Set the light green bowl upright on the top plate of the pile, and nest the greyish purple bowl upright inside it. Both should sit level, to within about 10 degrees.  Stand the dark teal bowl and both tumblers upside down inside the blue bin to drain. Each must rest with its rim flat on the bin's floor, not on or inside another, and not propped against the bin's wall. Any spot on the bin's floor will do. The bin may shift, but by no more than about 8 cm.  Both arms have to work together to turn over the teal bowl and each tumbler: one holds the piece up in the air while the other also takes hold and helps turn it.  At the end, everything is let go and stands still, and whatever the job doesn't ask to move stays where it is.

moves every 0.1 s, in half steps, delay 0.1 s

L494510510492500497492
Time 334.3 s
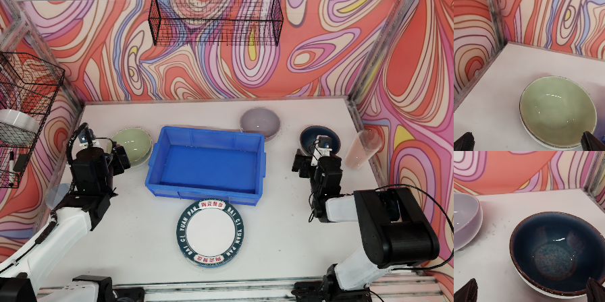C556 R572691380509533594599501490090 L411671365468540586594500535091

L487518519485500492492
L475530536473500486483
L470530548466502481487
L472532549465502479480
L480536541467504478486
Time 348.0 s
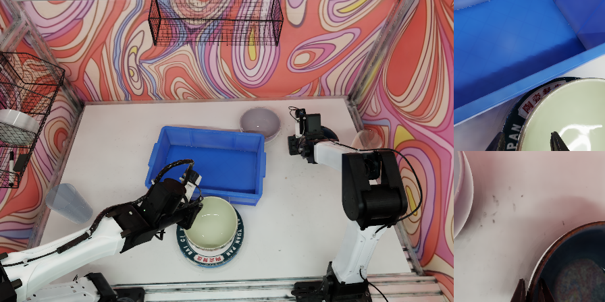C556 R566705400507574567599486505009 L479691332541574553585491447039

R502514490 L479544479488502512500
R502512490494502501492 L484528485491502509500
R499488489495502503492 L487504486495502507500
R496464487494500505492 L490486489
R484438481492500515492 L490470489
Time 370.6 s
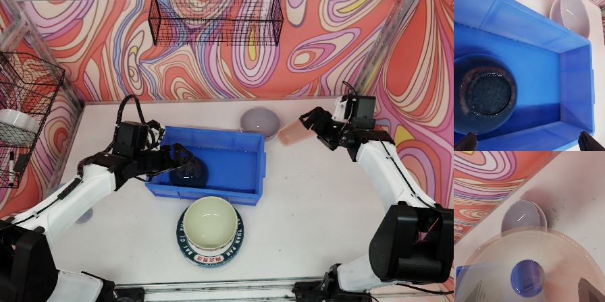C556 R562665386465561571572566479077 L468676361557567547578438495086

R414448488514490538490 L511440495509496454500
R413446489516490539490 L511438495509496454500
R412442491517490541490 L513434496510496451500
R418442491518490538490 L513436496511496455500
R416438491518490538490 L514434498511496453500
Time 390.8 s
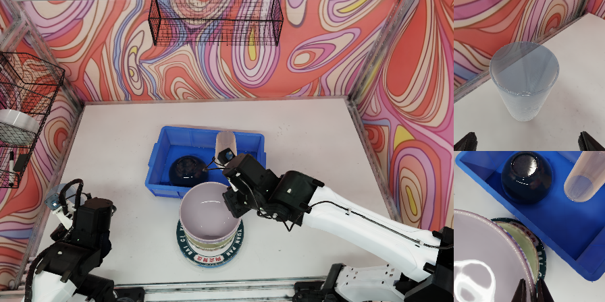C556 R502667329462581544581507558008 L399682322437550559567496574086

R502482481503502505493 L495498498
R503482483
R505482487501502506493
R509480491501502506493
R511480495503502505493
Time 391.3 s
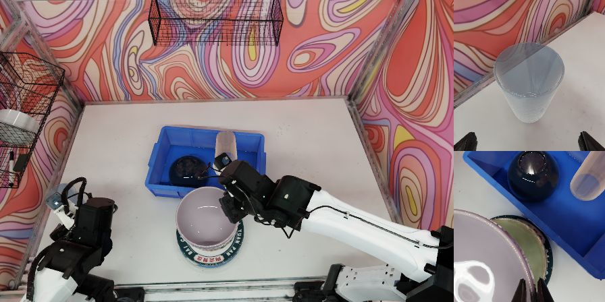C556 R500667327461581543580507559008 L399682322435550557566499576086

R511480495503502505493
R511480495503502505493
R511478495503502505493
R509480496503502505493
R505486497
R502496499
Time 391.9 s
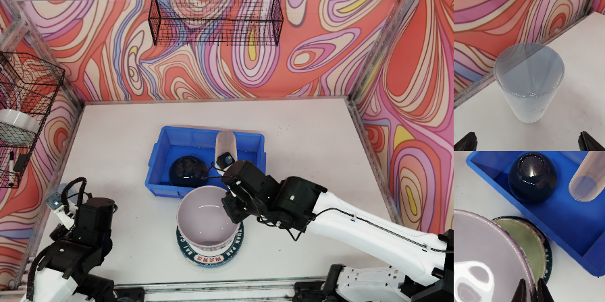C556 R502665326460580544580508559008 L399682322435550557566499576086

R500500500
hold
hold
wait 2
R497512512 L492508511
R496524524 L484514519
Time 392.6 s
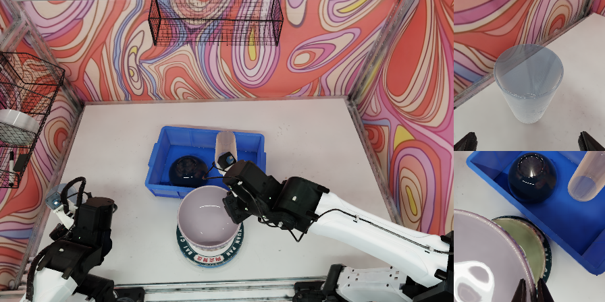C556 R502664326460580544581508559008 L398682322434549557565499576086

R496548538 L473528537
R491568546 L470542554500508500500
R487580537 L467550565500512500500
R481582525503494501493 L467544576504516498500
R477564513503492505493 L472528576511518499500
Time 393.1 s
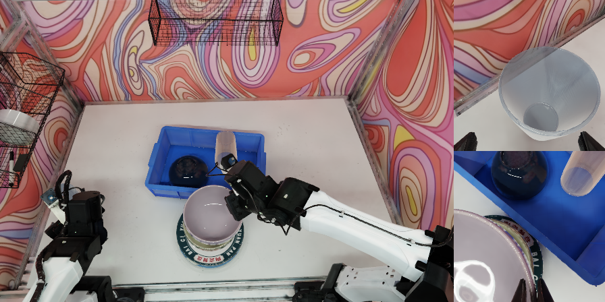C556 R504676331464582545583506556008 L389688326430552549559504581086

R475550512503494507493 L474520570515518499500
R477534511504494509493 L482510555515518499500
R478526510504494509493 L489498545518516500500
R483520510503496507493 L500492533516516501500
R486520507502496504493 L507496523512514501500
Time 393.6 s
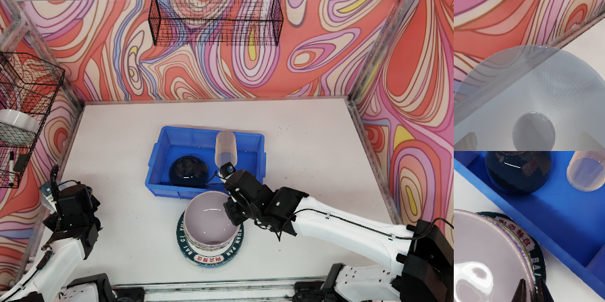C556 R503685332462581545582506557008 L382694333432552551561503579086

R489520505 L510498515509512500500
R491520504 L510502511506510499500
R493516503500496500533 L511504508504508500460
R495514503500496500533 L510504506504508500460
R498516501499496498523 L509504505504506498460
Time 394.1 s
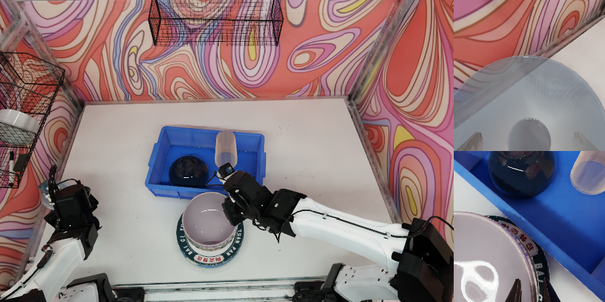C556 R501685333459579546582508557028 L382693335433550554563501577076

R507524497495496494500 L507504505502506499460
R511528495494496492500 L506504504501504497460
R512530492493496490500 L505504502
R515518490495496489500 L518496500
R517508490495498489500 L530486499
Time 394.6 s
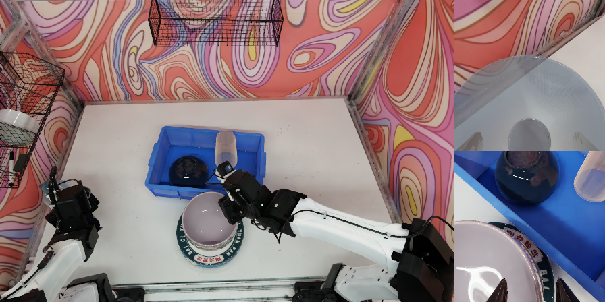C556 R499684333457577547581510558040 L383693336434549557565500576076

R520490486496498491500 L548468499
R520472486497498493500 L556450496
R514462489 L539444494500490500490
R513438494499504512500 L544424503505490496490
R515426495495508522500 L554412512507492488490
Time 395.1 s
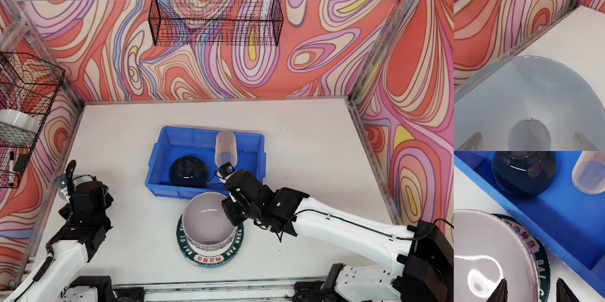C556 R502683331459580545581509558040 L396689338441552562571498570076

R515436499491510528508 L562408523509496482490
R509450505491512531508 L552416526510496480490
R503468505490510529500 L541436520506496480490
R497480504492508524500 L527458509500496487490
R497484504492508526500 L536454516503500483490
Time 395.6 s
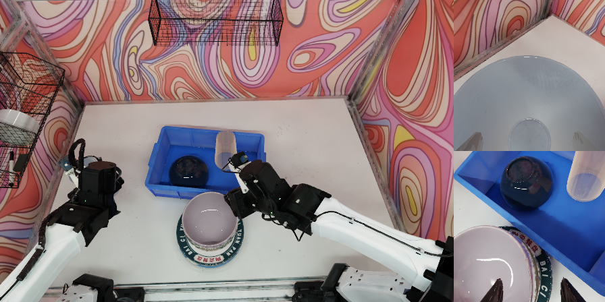C556 R504674333450574545582523552047 L409674345451555568573484566076

R496486506491508528500 L544446523506504480490
R498484510493510532500 L556436533510508475490
R495482509495508527500 L543446526511506481490
R493478508495508531508 L547450524511508477490
R492474511495510536508 L557454526509510473490
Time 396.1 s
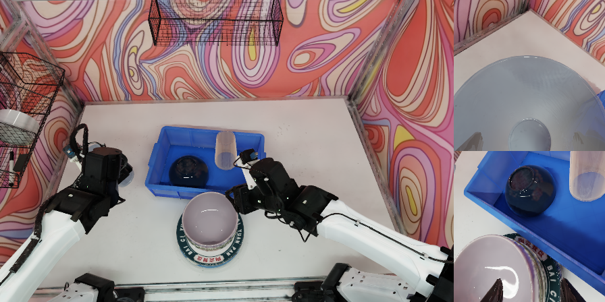C556 R504673334443569545581538545049 L419666350464558573574471560076

R496476511495510536500 L558450528511510472490
R494472514493512541500 L567446532516514468490
R493468517493512546500 L571448532518516465490
R491470513496510538500 L558454528515512471490
R491466513496510542508 L567450532521514465490
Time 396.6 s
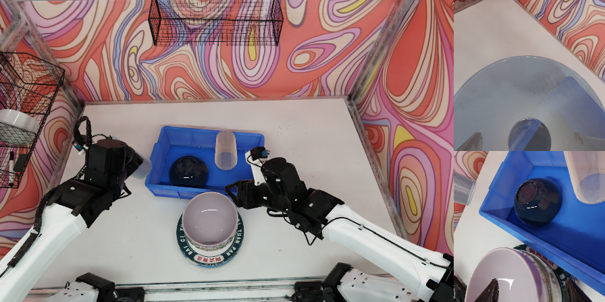C556 R505672337434559547575555536054 L430663354482561577574456552076

R490462516496512546508 L575444535525516459490
R494462520495514554509 L587442538528520453490
R493458523494516556505 L592446538529522449490
R492452524495516558506 L593452537529524449490
R492444524495516560500 L594458535528524447490
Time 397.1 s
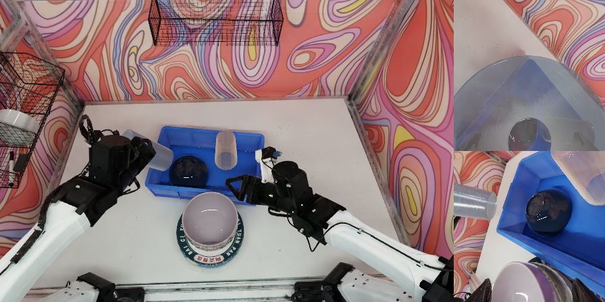C556 R505671340427545551562575524067 L444659358506556583566436538076

R494444525495516560507 L595462532528526447490
R494446525495518560505 L595456532531526445490
R495450527495518558507 L595450532533526444490
R497454526495518558500 L597442531534524442490
R500452527496518555506 L593434531535524443490
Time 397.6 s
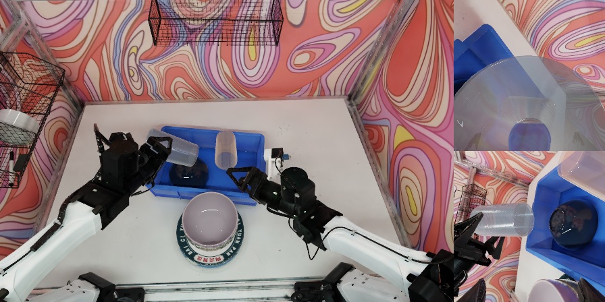C556 R504666344422524557537592512077 L460661362533544584550417524076

R503452525498518552500 L582430527533520449490
R505452524499516545500 L568428525533518453490
R506458517502512532500 L544428519527512465490
R506462517501512530505 L538432515527510469490
R505470515500512529505 L533436513525508473490
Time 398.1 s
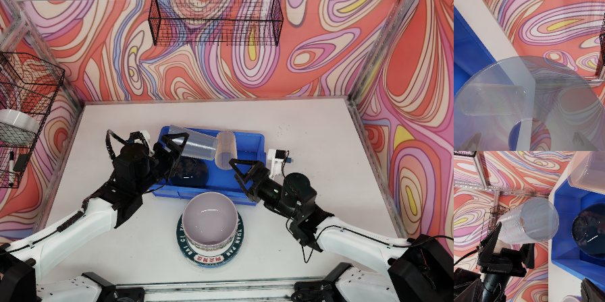C556 R504662347423508563514599505082 L472660365551527582531406512076

R505480515500512527500 L535446512523508474490
R506482513501512524500 L531452509520506477490
R507476510501510521500 L527452509518506478490
R505472511500512529500 L524448508519506480490
R507472514499514534500 L522450509519504480490
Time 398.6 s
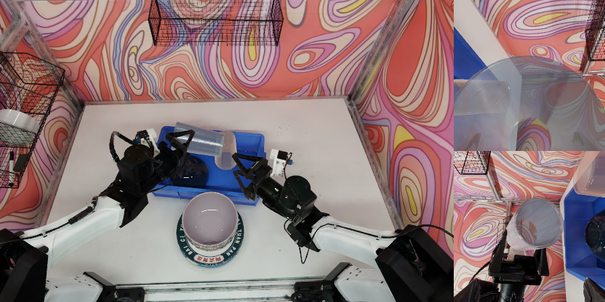C556 R505660350426500567501600502086 L477658366556518581522403506076

R505478515497514535500 L521452508518504482490
R507478510499512525500 L516456506517502485490
R507474505504508518500 L511456504515502486490
R507478501505506511500 L506456504514500489490
R504484500503504507500 L506458504513500489490
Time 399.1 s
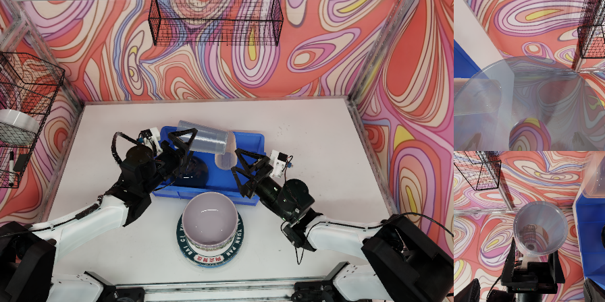C556 R506658352431492572488599499086 L480657367559513580517402503076

R504492500503504505500 L504462505512500492490
R502494499 L504462505512500492490
R502494499 L504464505510500493490
L504470505508500494490
L504478503507500497490
